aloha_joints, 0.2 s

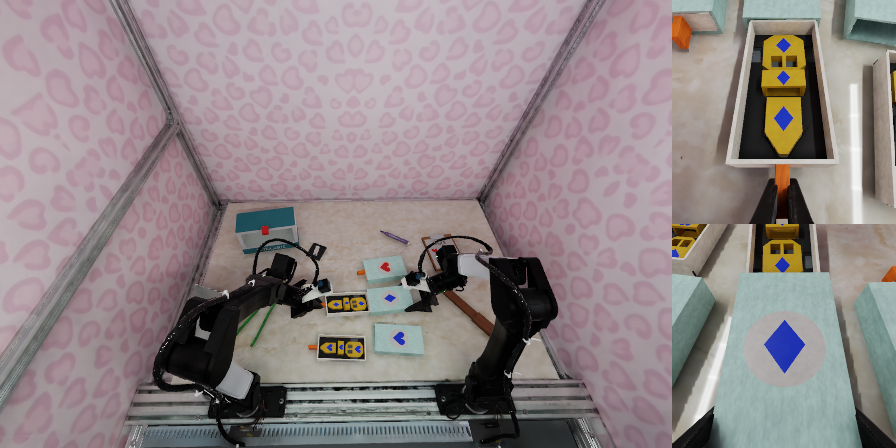R joints 2 110 57 -42 -52 -97, 286 -164 26, -8 78 -62, 99 10 0, 80. L joints -16 88 42 -23 39 60, 253 120 50, 7 -67 -74, -99 -11 1, 9. Camera -112 66 893, 64 0 -77, -1 -100 0
[-0.283, 1.541, 0.727, -0.407, 0.675, 1.049, 0.09, 0.027, 1.912, 0.993, -0.739, -0.903, -1.693, 0.87]

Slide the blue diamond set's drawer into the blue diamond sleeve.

[-0.283, 1.566, 0.729, -0.364, 0.704, 1.046, 0.00, 0.033, 1.912, 0.993, -0.740, -0.896, -1.694, 0.42]
